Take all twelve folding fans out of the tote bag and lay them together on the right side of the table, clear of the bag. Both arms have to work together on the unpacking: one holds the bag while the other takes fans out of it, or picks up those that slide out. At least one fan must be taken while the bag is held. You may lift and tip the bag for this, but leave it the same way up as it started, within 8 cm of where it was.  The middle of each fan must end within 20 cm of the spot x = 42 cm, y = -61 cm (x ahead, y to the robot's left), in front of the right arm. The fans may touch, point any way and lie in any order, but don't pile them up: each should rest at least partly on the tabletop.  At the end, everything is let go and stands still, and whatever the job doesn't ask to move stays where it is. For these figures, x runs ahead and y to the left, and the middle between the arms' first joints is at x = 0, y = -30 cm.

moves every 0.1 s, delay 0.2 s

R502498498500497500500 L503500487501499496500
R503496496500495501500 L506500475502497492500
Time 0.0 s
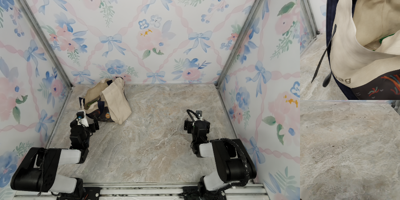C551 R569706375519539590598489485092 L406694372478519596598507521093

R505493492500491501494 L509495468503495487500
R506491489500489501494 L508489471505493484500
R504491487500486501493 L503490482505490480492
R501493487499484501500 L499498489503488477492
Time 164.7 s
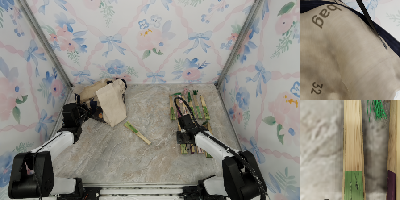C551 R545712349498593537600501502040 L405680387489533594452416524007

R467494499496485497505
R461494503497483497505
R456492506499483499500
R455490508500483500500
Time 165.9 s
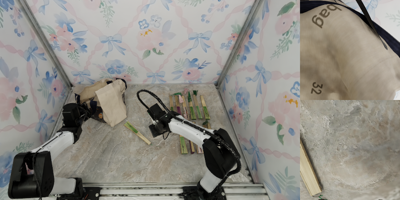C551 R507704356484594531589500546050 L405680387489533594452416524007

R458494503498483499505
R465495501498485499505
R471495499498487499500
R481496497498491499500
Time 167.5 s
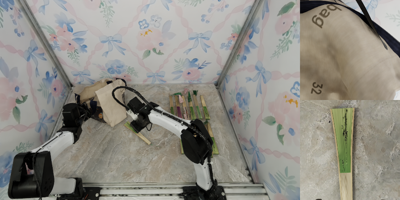C551 R482702361476594524570500572054 L405680387489533594452416524007

R495498495
R495498495
R495498496
R497498498
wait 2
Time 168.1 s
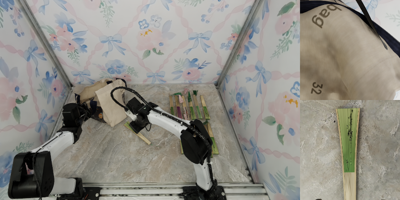C551 R480701360476594523568500573054 L405680387489533594452416524007

hold
hold
hold
R493512507
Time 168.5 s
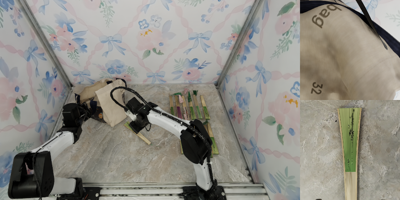C551 R480701359476594523568500573054 L405680387489533594452416524007

R486524513500499500500
R482531517
R484532515500499501495
R487524512502499502495
R489517510503499503500
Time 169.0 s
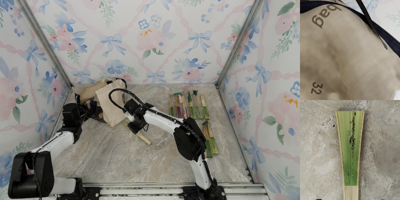C551 R478710362478596520568500574054 L405680387489533594452416524007

R491510509503499503500
R494512506502500502500
R497513503
R498514502
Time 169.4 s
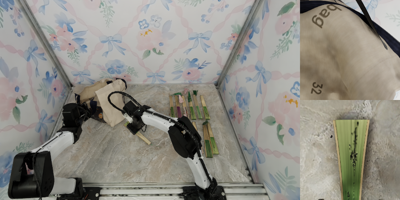C551 R475716364477595521567500574050 L405680387489533594452416524007

R500514501
R501516500
R501517499
R501517499
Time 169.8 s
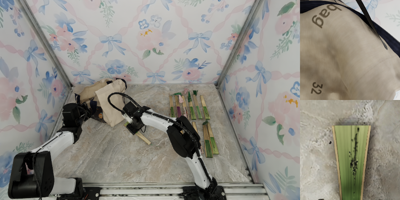C551 R474718365476595522567500574050 L405680387489533594452416524007

R502514499
R502510499
R501507499
R501506499
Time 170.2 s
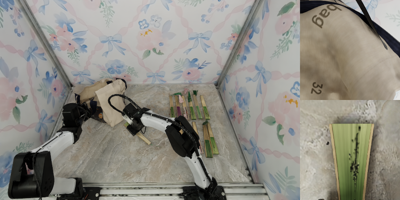C551 R474721365476595521567500574050 L405680387489533594452416524007

R502507499
R502507499
R502506499
R501503499
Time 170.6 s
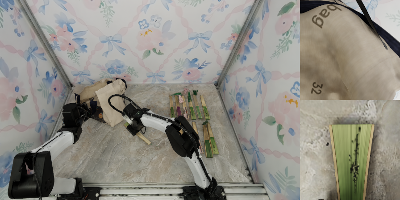C551 R474721365476595522567500574050 L405680387489533594452416524007

hold
hold
hold
R501500500500500500460
